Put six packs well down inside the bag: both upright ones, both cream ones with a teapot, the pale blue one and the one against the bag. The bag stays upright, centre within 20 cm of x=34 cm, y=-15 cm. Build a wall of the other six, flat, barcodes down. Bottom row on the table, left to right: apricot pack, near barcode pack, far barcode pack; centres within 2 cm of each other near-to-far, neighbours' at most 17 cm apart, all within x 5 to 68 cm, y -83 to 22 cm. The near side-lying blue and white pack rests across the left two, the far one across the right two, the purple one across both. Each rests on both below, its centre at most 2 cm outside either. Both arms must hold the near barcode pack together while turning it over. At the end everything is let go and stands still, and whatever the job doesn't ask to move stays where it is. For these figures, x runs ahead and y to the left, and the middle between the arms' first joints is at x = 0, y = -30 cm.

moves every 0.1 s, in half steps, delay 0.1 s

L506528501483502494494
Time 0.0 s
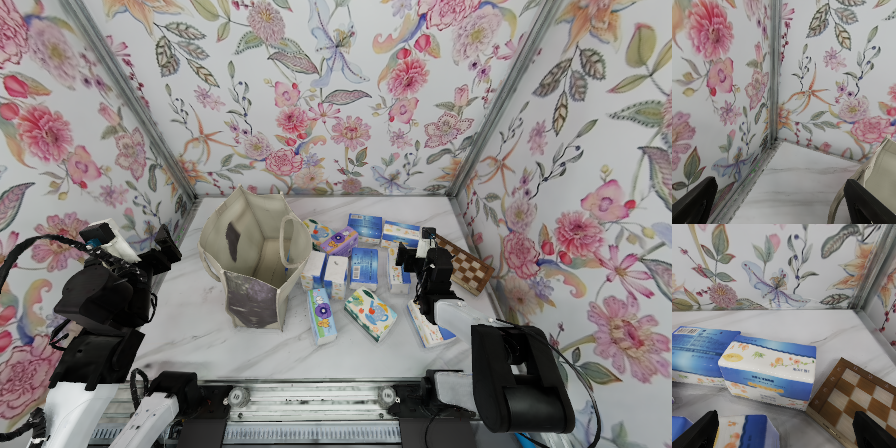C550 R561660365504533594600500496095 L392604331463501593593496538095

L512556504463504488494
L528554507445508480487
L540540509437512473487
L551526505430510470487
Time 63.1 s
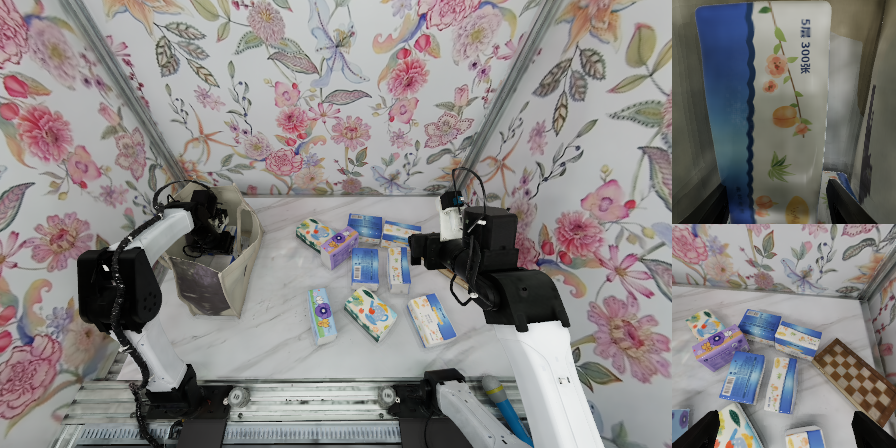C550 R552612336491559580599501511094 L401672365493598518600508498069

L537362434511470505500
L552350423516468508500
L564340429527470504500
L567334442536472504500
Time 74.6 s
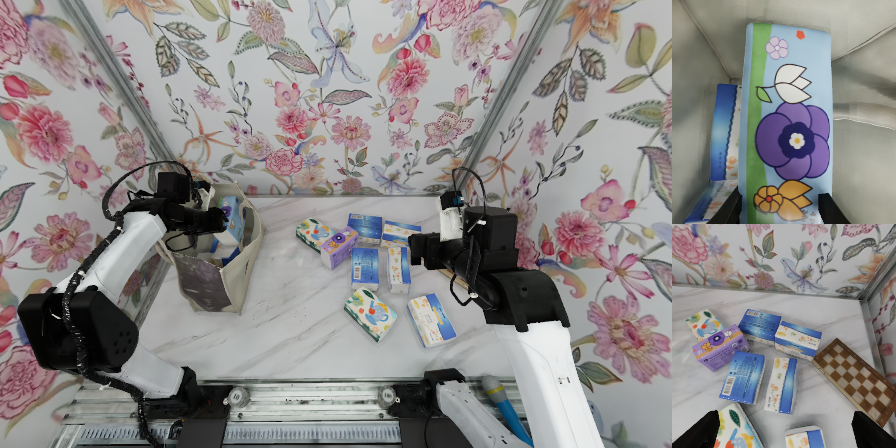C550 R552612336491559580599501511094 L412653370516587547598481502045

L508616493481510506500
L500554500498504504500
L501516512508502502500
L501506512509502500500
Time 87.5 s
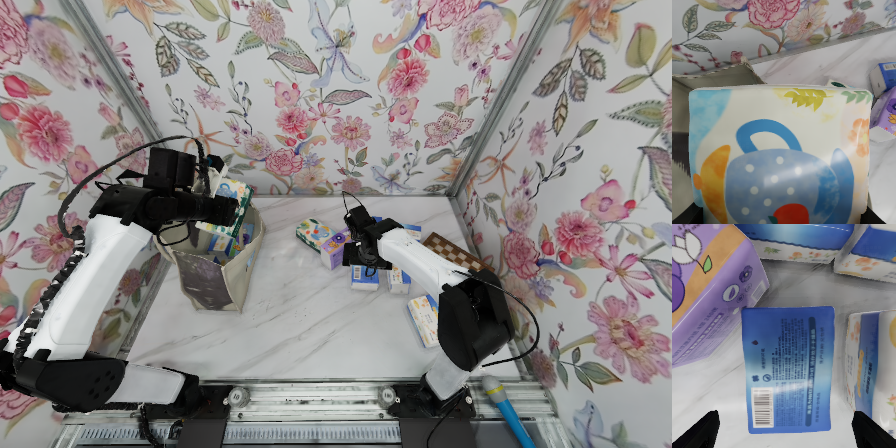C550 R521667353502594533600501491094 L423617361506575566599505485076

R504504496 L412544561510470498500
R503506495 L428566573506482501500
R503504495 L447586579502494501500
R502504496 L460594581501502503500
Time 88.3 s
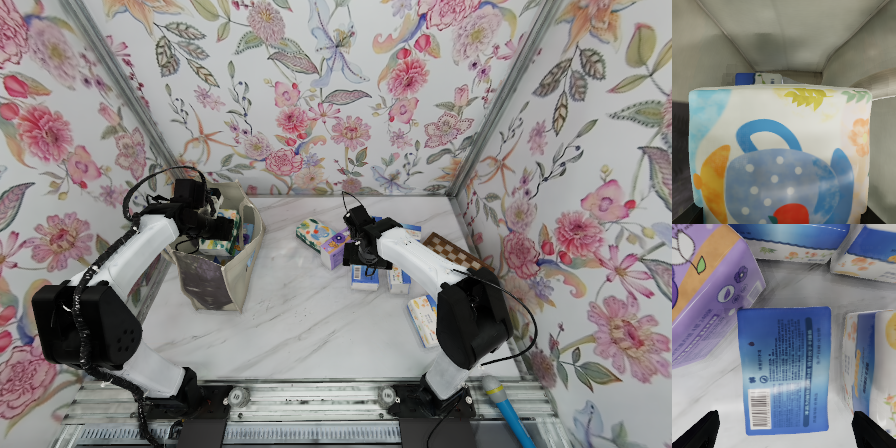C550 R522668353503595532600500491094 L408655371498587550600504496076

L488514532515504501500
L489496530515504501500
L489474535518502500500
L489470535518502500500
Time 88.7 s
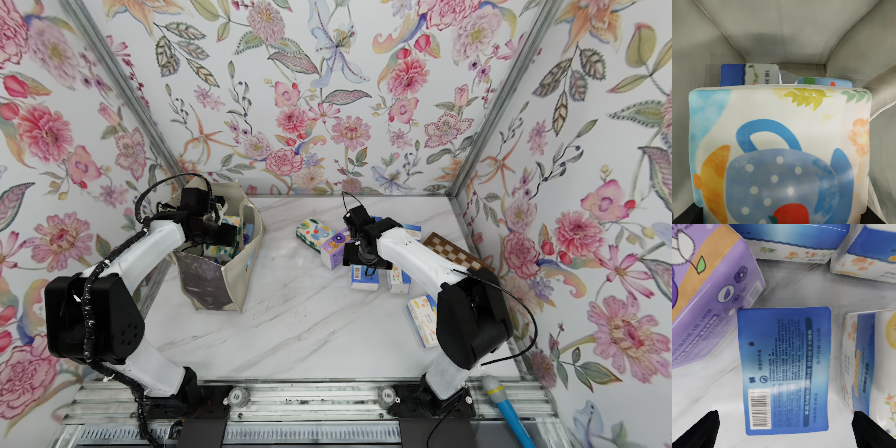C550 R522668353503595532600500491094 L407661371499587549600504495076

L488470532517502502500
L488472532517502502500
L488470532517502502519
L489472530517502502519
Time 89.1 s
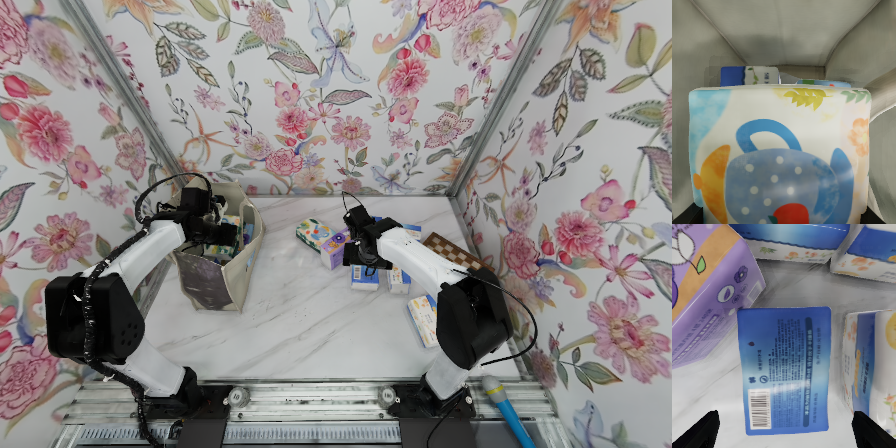C550 R522668353503595532600500491094 L407661371499587550600504495082

L489474526515502501512
L494480517509502500500
L497484510
L502488505
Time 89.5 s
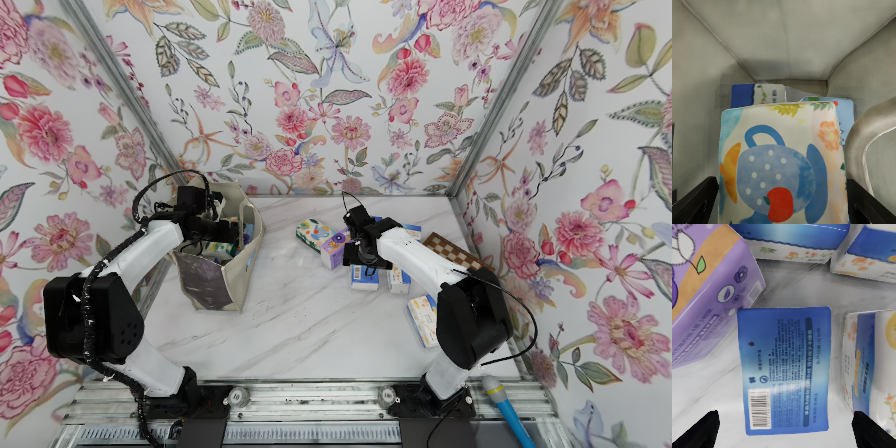C550 R522668353503595532600500491094 L406659374499584554600505495094

L503490504
L500496500
hold
hold
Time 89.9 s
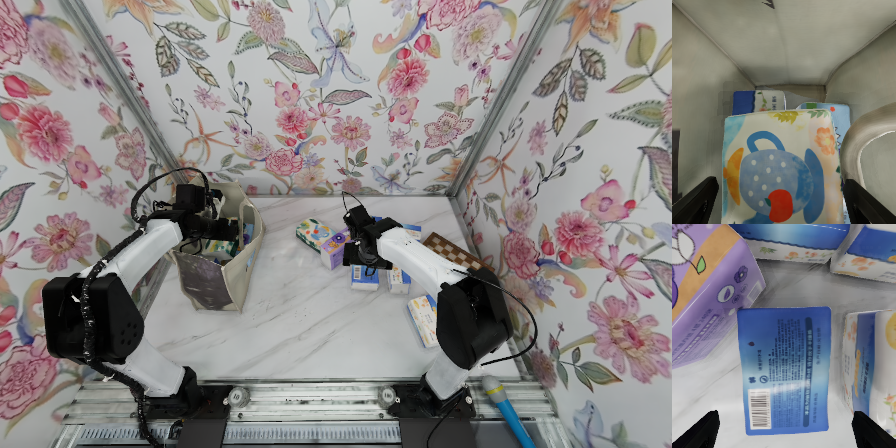C550 R522668353503595532600500491094 L406657375500583556600504494094

hold
L500502496
L500502496
hold
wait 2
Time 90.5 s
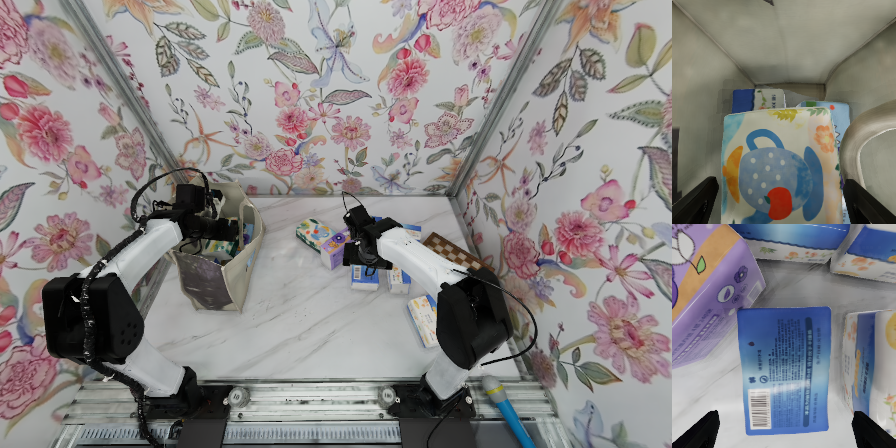C550 R522668353503595532600500491094 L406658375500584555600504494094

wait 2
R495508515505500503500 L499498488496498500500
R488514532513498506500 L499494475491498500500
R492552534510498503500 L495454478497496501500
R499588529 L492414485507492504500
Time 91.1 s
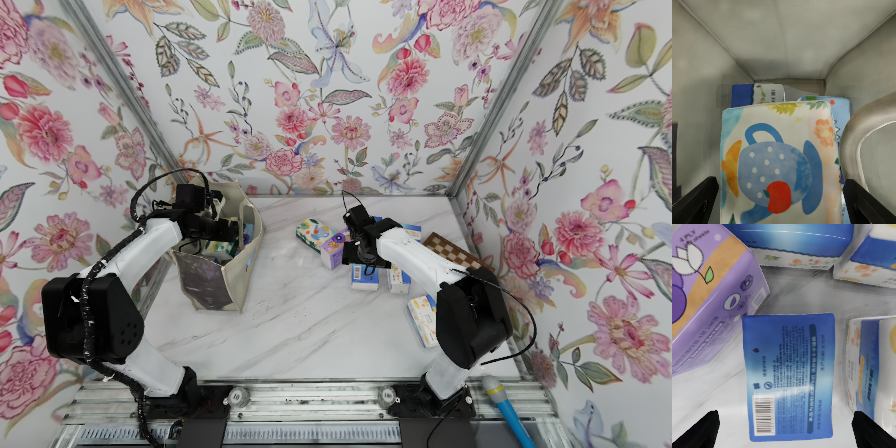C550 R520669355501594535600502491094 L406658373500586551600504494094

R506602519499498497500 L522370487527494504500
R509592513496498498500 L552344481543494504500
R504556515 L571332464555494496500
R500534513504498502500 L576330460562494488500
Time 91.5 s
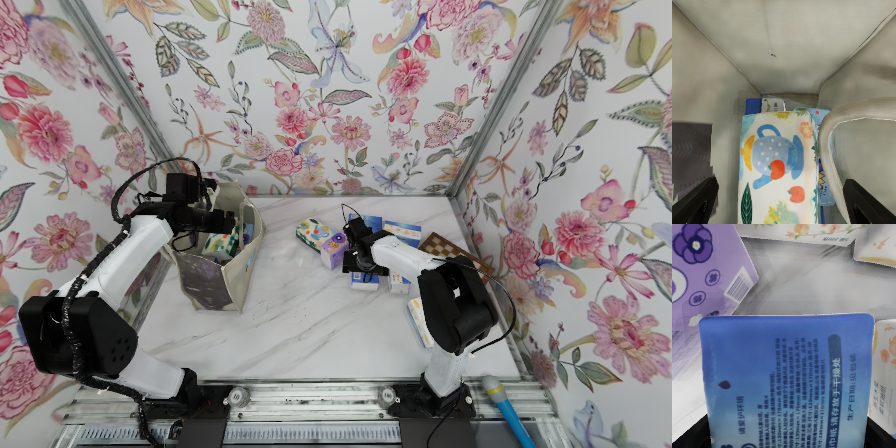C550 R522685356504595531600499491094 L413637371499576565600506494094

R498516508 L556340450569490478500
R499512506 L541350444570488472500
R502510501 L537364434574490463500
R503510499 L540364428577492458500
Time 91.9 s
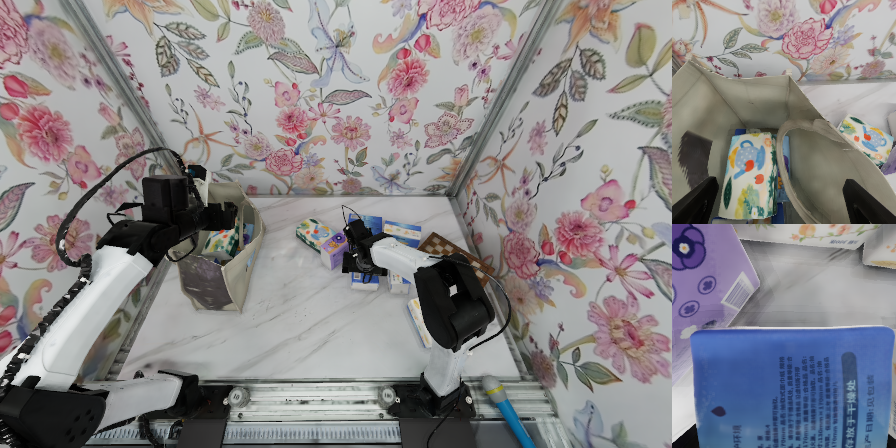C550 R521685357503594533600500492094 L422613361505550586600496496094

R504510497498500499494 L541388422572498453500
R504512497498500499494 L540406419564502452500
R504510497498500499487 L526438439549502460500
R504508497498500499487 L516458459534502468500
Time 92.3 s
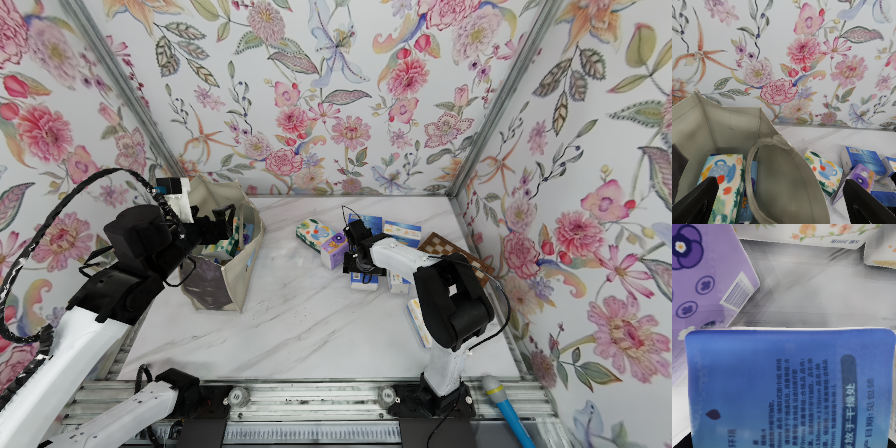C550 R522686357503594533600500492085 L429601347516520597597478489094

R502502501500500500487 L505472485522498478500
R503502499500500500487 L504484497513498487500
R503502499500500500487 L503490499509498491500
R500502500500500500487 L501494498508498493500
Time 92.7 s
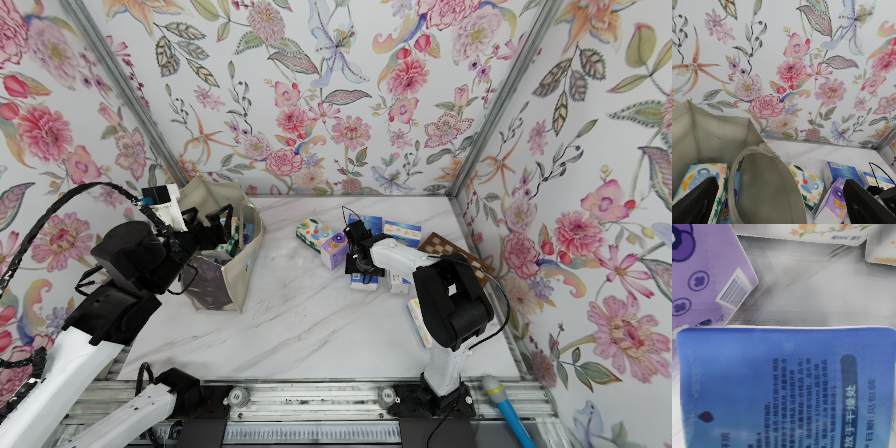C550 R522687357503594533600500492076 L429598345517512598595473487094

R502500501500500500494 L501496498505498494500
R501500498500500500494 L501498498504498496500
R501500498500500500494 L502496496
R501500498500500500504 L499496497
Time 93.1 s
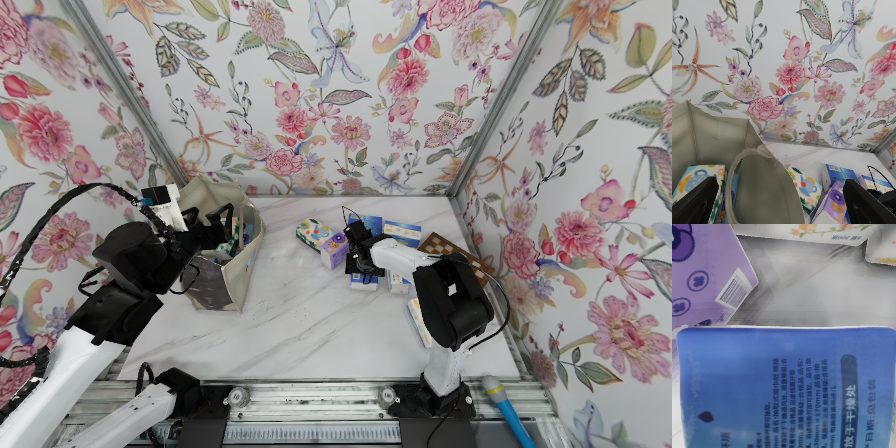C550 R522687357503594533600500492076 L430598345516511598595471487094

L499496497
hold
hold
hold
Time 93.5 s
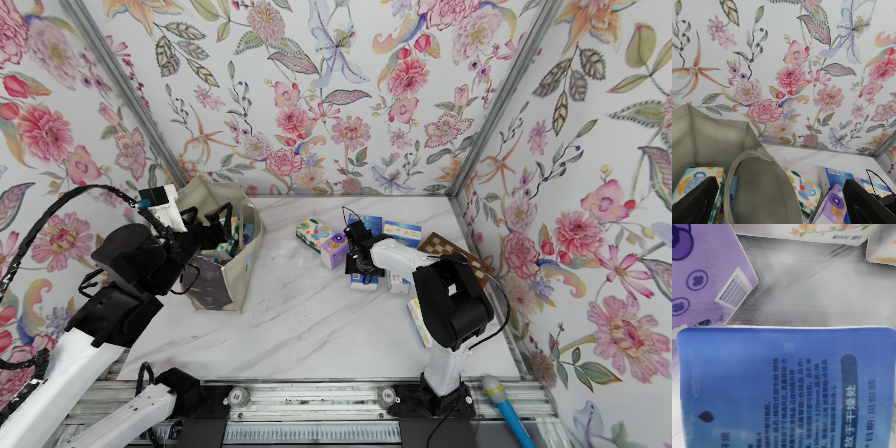C550 R522687357503594533600500492076 L430597345516509598595470488094

hold
R506494487493500496500 L521490499504508497500
R512490475487502494500 L538478499508514493500
R514458471485502495500 L589468497509528482500
R517426470485502495500 L629462497509538473500
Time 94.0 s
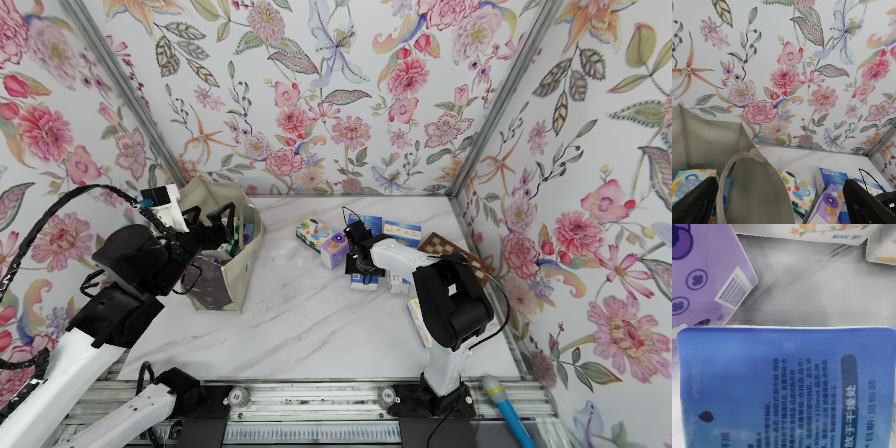C550 R522686356504595531600499492076 L435595344522506597593468481094

R517388475489500495500 L657470495504544462500
R517356484 L660470493500544451500
R530344515510510503500 L654486492491540442500
R550350534515522505500 L648494486488536434500
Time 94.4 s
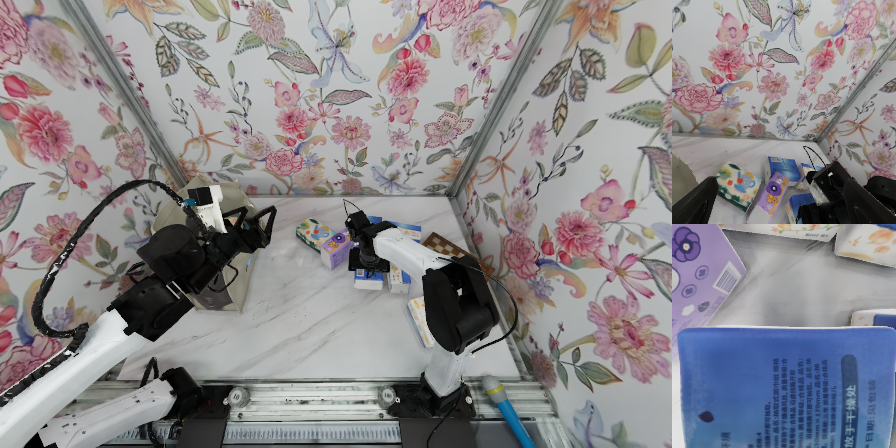C550 R525672355506596526599496491076 L463597343547503588578451460094

R584390537513546509500 L636522487478532431500
R602420533508566511500 L625554491471530432500
R559442498506556510500 L609586496462524437500
R503448472509540509500 L600596496460524437500
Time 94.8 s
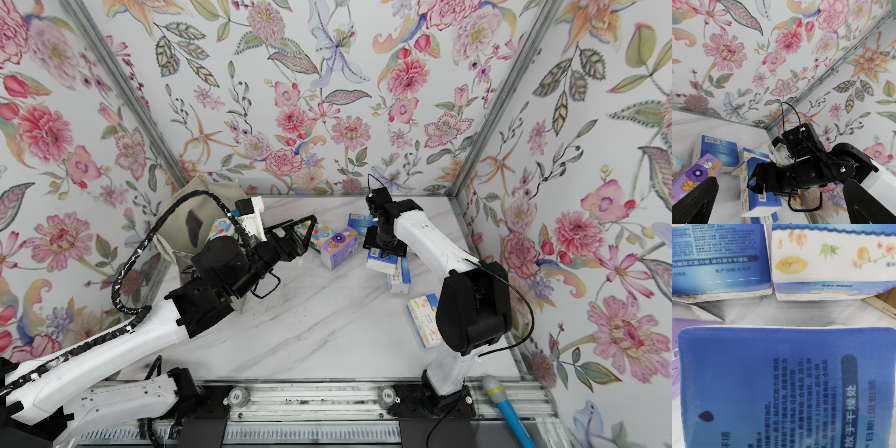C550 R540661361510596527593500464076 L484607340561500579553426459094

R463458462509520504500 L589600491458522437500
R456460463510508503500 L580600486459522435500
R479464479508508502500 L578604478456522436500
R498468490509508500500 L577606471454524439500
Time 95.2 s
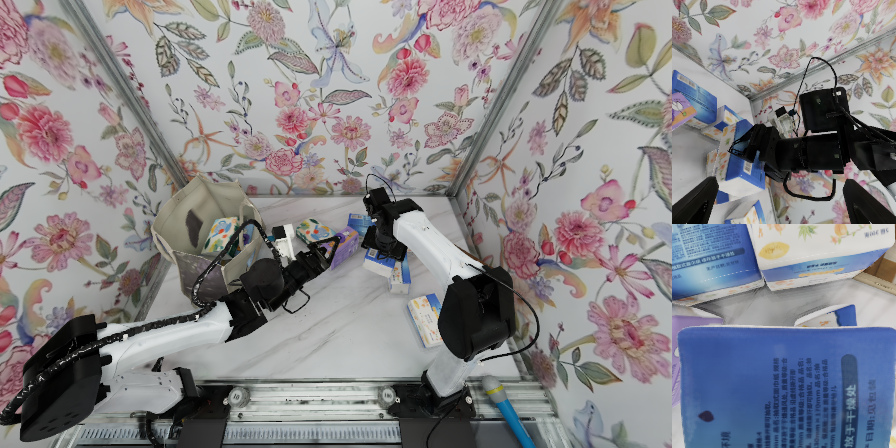C550 R534659356509596527592503460076 L498630338568503573529407477094

R504470496510506498500 L580618473455522451500
R505470498510504498500 L583628477456520463500
R503468499510504498500 L571590493470514474500
R502466501512504499500 L558544509483510480500
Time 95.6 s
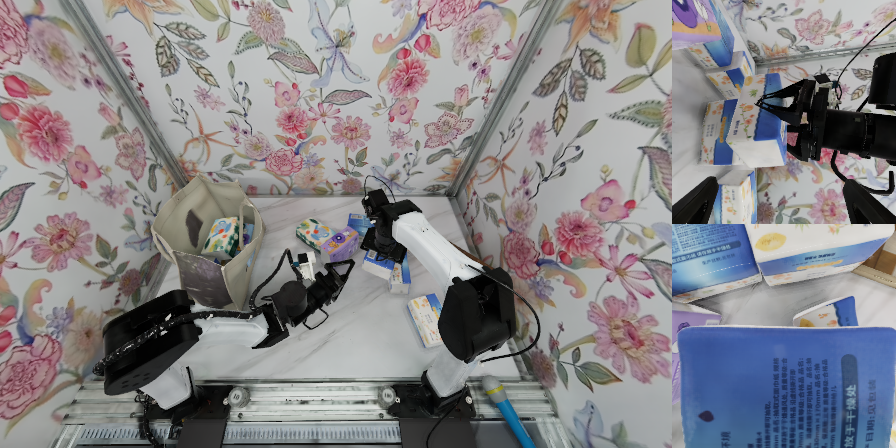C550 R534659355510596526591502458076 L510656334575510566514401499094

R502468501509502500500 L541486516496506480500
R499476502507502499500 L529466514503504481500
R498488504 L514482507501504489500
R496496504 L509500504
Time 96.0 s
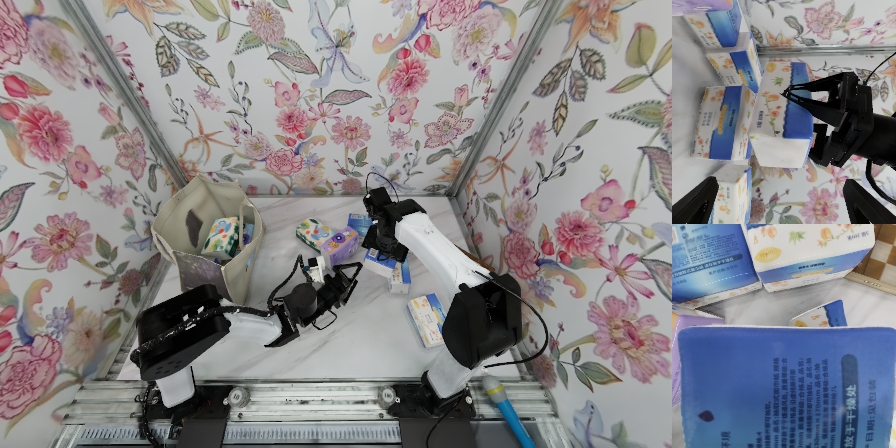C550 R535656355511595530590503457076 L514653336576504565505400500094

R497498505 L509506504
R498500504 L509506504
L507506504
L505502503
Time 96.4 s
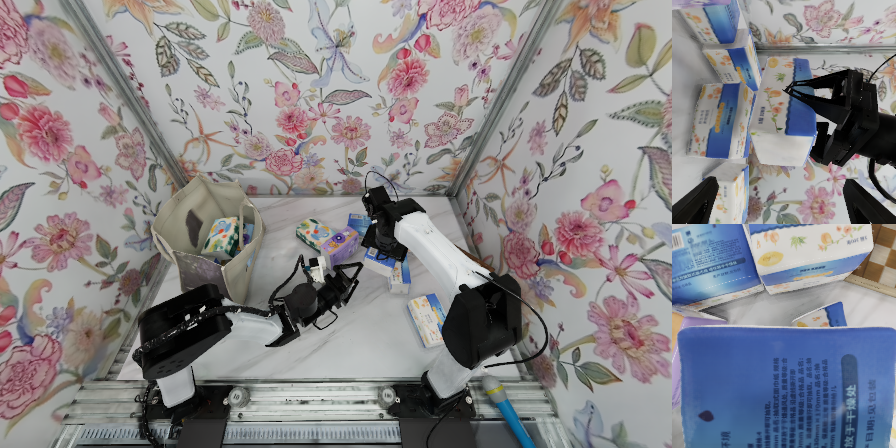C550 R534655355511595531590504457076 L515654335577505564505400501094

hold
hold
hold
L498504504
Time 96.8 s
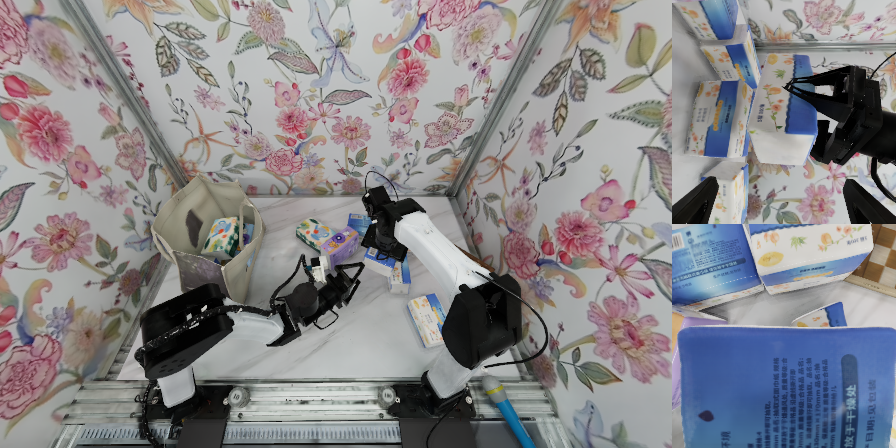C550 R534655355511595531590504457076 L515654335578504563505400501094

L498502504
L498502504
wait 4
L506506510502502501500
L514512521503504504500
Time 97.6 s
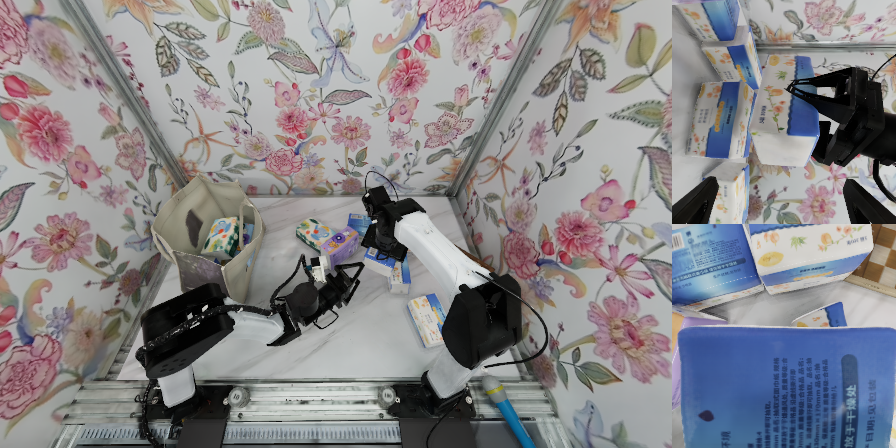C550 R534655355511595531590504457076 L516654336577504563505400501094

L534512539
L551510550
L561504548504504502500
L559506543
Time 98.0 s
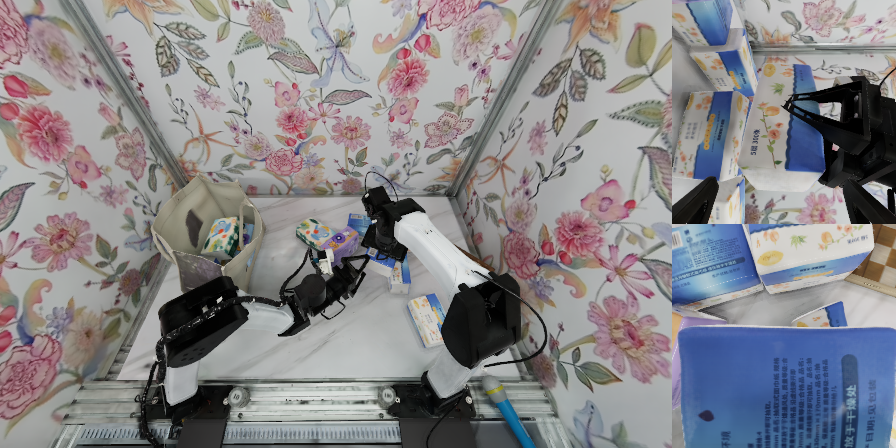C550 R534655355511595530590503457076 L523654344578501563502400499094

L542512528502502505500
L527514518501502507500
L513514506501502507500
L506512501501500507500
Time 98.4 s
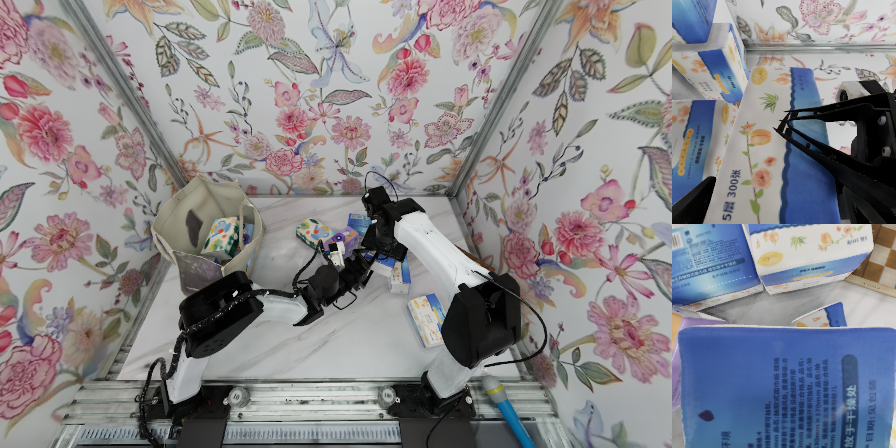C550 R534655355511595530590503457076 L528654348578501562502400499094

L503510499501500507500
L503510499
L503510499500500504494
L503510499500500504494
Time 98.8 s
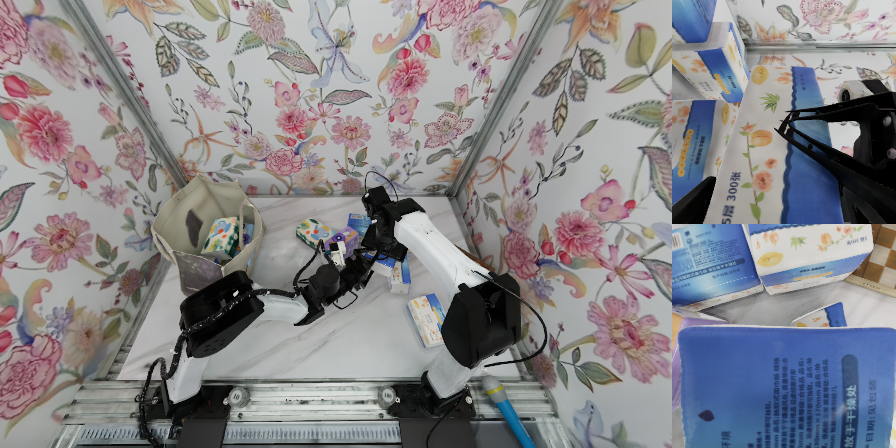C550 R534655355511595530590503457076 L528654349578501562502400498092

L501510498500500504487
L501510498500500504487
L501506498500500504487
L501504498499500502487
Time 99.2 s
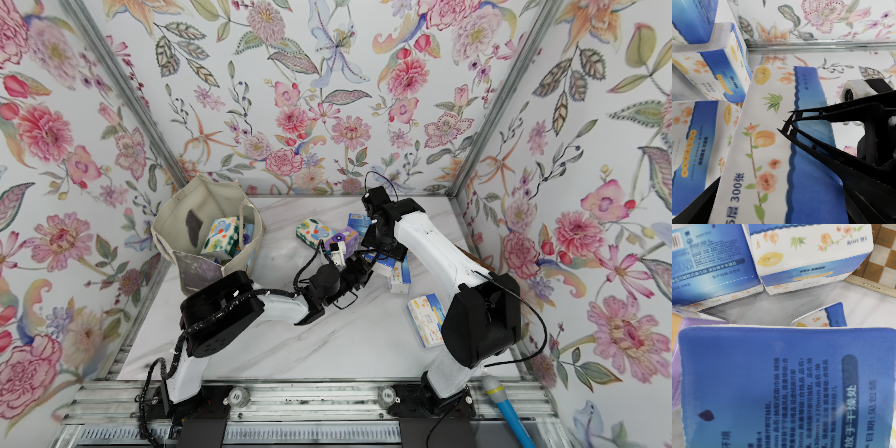C550 R534655355511595530590503457076 L529655349578502562504400498074

L501502498500500500487
L501500498500500500487
L500498500500500500487
L500498500500500500487
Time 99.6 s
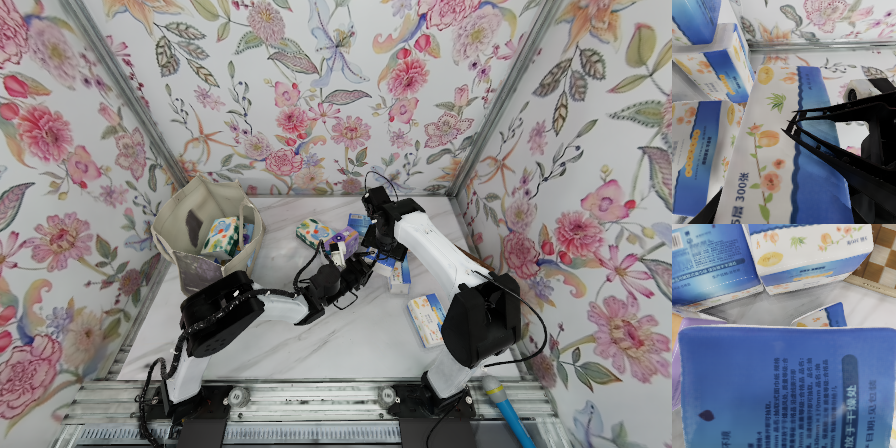C550 R534655355511595530590503457076 L529655349578503562505400498057

L500498500500500500487
L500498500500500500487
L500500500500500500494
L500498500500500500494
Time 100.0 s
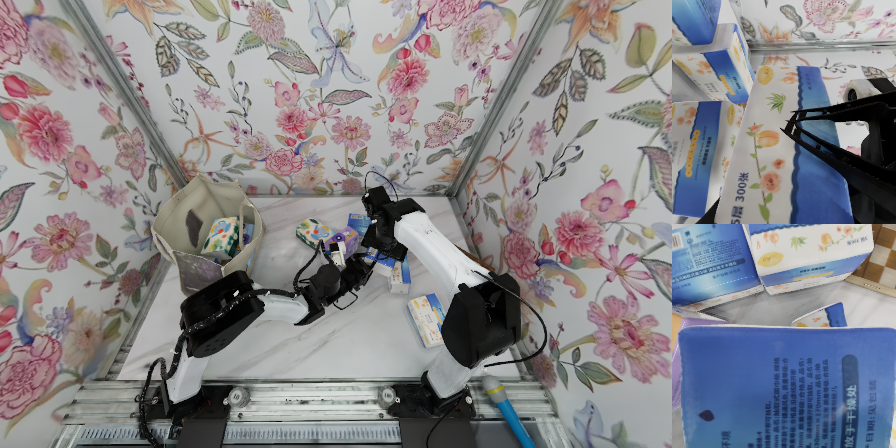C550 R534655355511595530590503457077 L529655349578503562505400498054

L500498500500500500494
L500498500500500500504
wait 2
R486492511504498509500 L493504505505502512500
R469482522511496519500 L486508511510502525500
R446462545520494532500 L467496526518502540500
R425442561527492545500 L450488538522500554500
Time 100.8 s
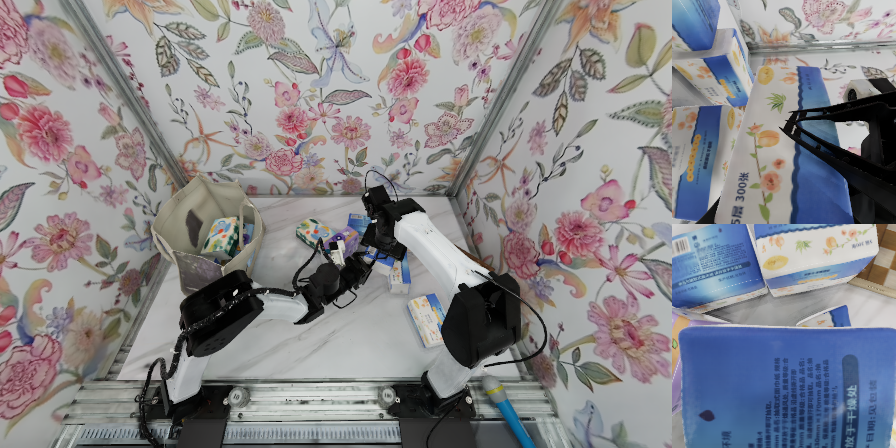C550 R533654358507594534590509458077 L527655351577504563509401495054

R404414575537488556500 L429466552530498566500
R392398582542488563500 L417454559535496573500
R387386584545486571500 L410446560536494580500
R382378584546484574500 L406440558535492582500
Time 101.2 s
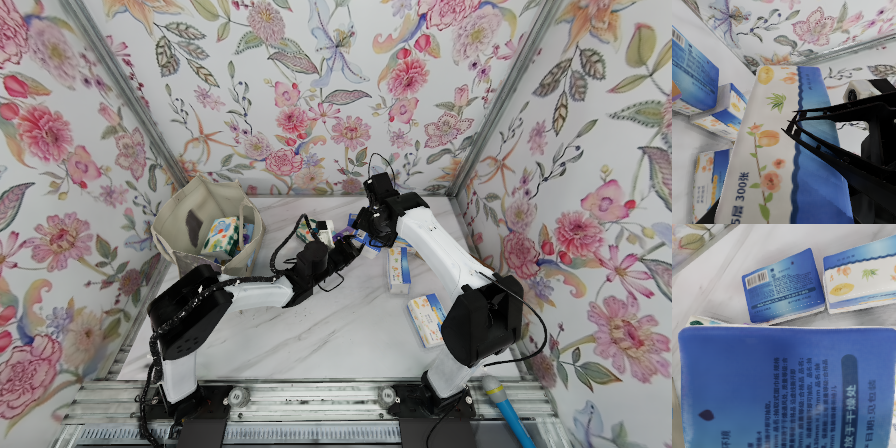C550 R520643369481585550586539466077 L515643362572512568535409479054

R383372578547482577500 L404438553534490584500
R380364574546480579500 L402434549533488586500
R385360565548478580500 L403428543533486586500
R386352557547476581500 L401424538535484587500
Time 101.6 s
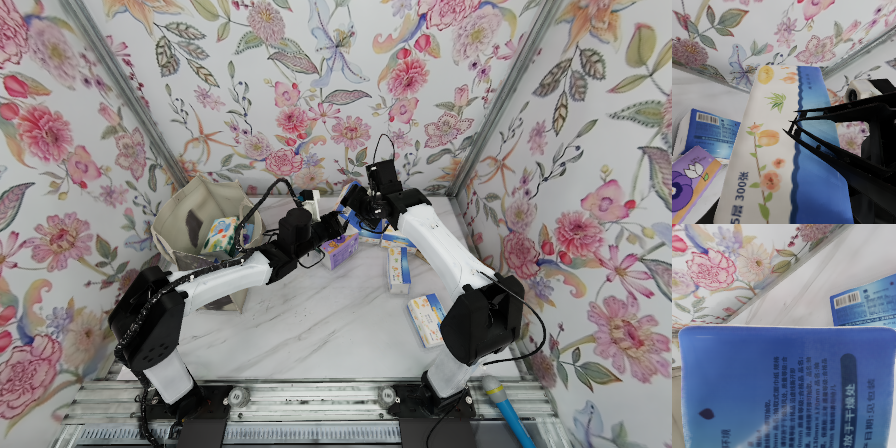C550 R505629380452562562568571481077 L501628372562522576565431467054

R393348545547476581500 L403420530533482586500
R397348536545476580500 L402418523531480587500
R403352523542476581500 L407418512528480588500
R411354514539476582500 L409420504526478587500
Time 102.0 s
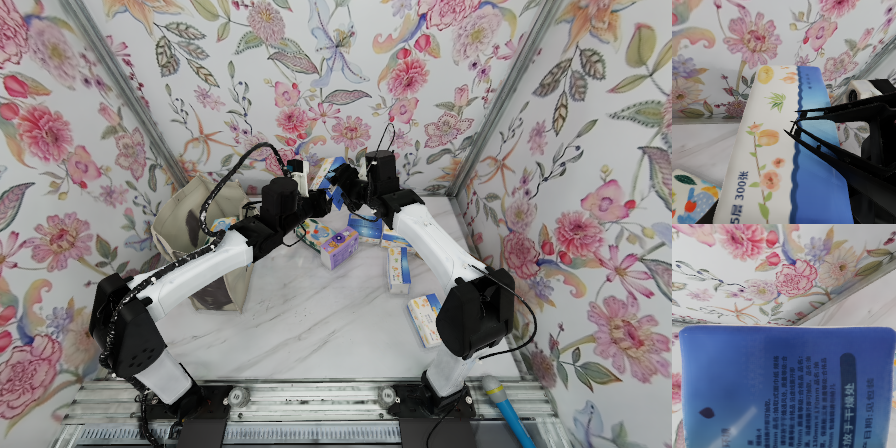C550 R491612387429529564539592502077 L488611379545526585587465465054

R417360501538478581500 L413422495524478586500
R424362491536478580500 L415420487522478585500
R431364481532480579500 L422418477521480584500
R439366474531480576500 L426416470519480583500
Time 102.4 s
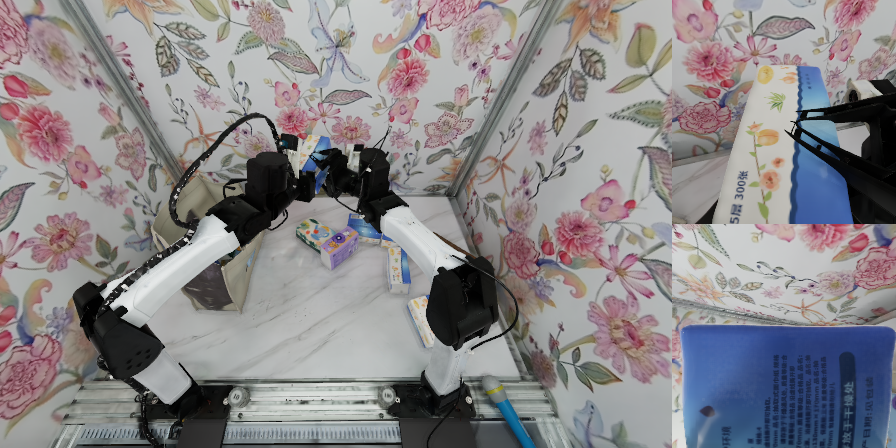C550 R479598388419493558504599517077 L476597380525527593596503473054

R446370464528482574500 L430414461517480582500
R453368459528484574500 L434408454517480582500
R461372452526486573500 L441406444515482581500
R465380449522488572500 L444410438514482580500
